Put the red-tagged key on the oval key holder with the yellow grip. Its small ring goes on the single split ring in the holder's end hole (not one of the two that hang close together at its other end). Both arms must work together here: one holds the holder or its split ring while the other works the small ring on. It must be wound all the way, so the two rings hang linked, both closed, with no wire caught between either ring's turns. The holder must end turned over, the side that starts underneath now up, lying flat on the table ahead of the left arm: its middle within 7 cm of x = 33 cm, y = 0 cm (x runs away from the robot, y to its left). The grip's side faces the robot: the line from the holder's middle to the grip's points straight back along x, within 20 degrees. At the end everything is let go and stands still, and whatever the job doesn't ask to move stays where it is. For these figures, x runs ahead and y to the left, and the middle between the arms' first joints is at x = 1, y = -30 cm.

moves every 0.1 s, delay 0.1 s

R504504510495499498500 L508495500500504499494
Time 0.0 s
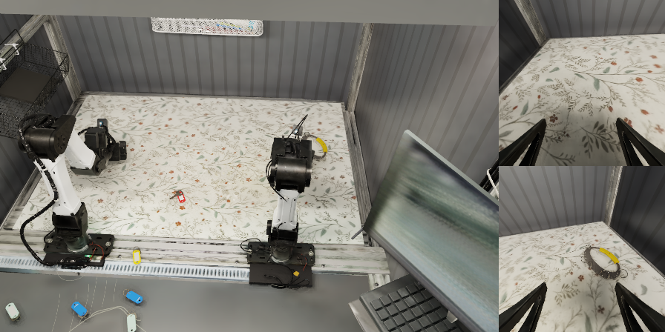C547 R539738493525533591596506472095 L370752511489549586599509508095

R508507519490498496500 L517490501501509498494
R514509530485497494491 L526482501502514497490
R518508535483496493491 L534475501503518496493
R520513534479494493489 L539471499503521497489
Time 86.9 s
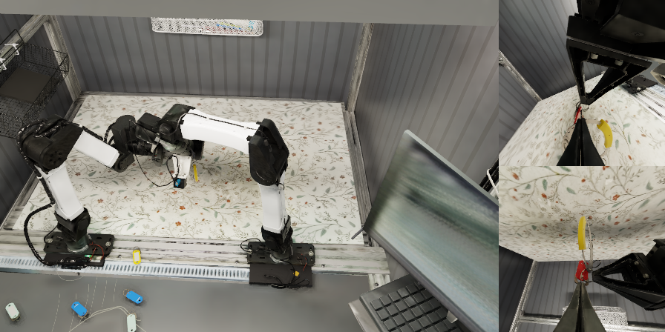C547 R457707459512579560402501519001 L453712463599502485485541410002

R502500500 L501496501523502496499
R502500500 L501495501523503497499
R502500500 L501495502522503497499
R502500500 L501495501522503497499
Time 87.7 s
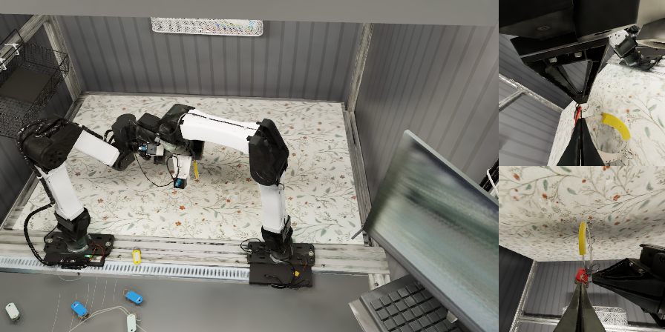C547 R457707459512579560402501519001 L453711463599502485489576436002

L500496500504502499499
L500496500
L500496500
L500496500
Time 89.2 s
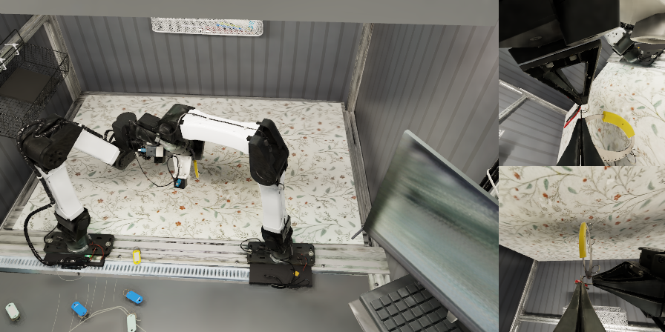C547 R457707459513579560402501519001 L453710463599502484489580441002

L500500500518500497499
L499499500519500497499
L499499500520500496499
L500499500521500496499
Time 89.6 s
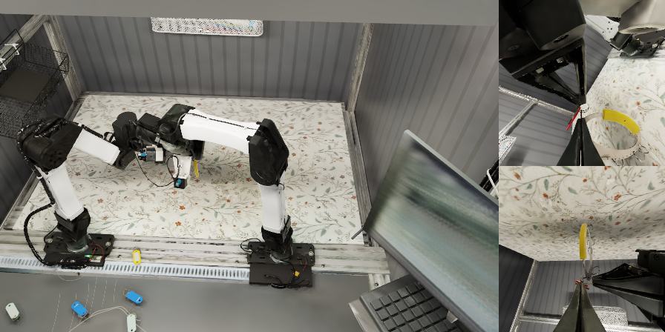C547 R457707459513579560402501519001 L453709463599502483491589455002

L500499499521500496499
L500499500521500496499
L499499500522499496499
L499499500522499496499
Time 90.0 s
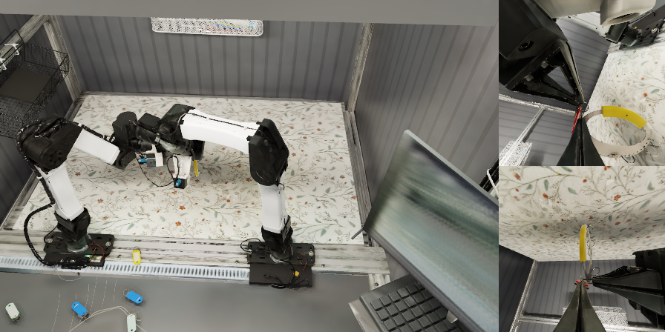C547 R457707459513579560402501519001 L453709463599501483494596471002

L500498500522499496499
L499498500521499496499
L499498500521499496499
L499498500521499496499
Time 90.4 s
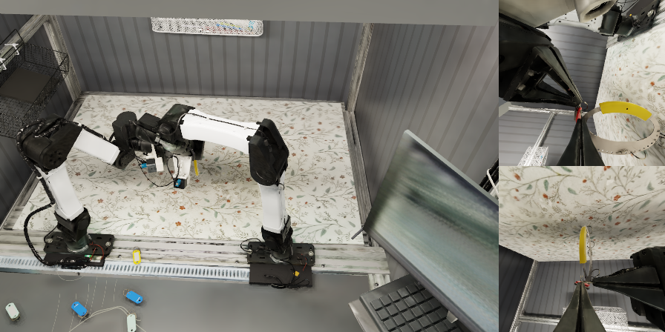C547 R457707459513579560402501519001 L453709463599501484497599490002

L499497500522499496499
L499497500516499497499
L499498500511499498499
L500498499507500499499
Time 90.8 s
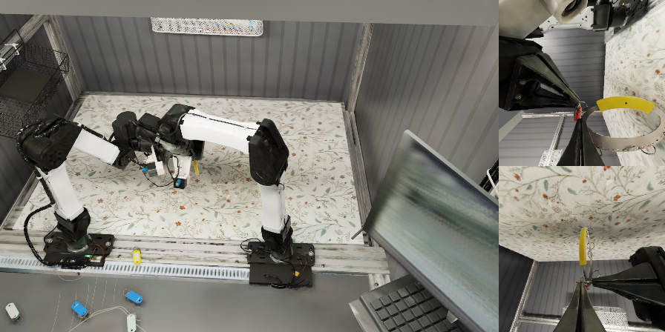C547 R457707459513579560402501519001 L453709463599501484500600506002

L500498499504500499499
L500498500503499499499
L499498500
L499498500
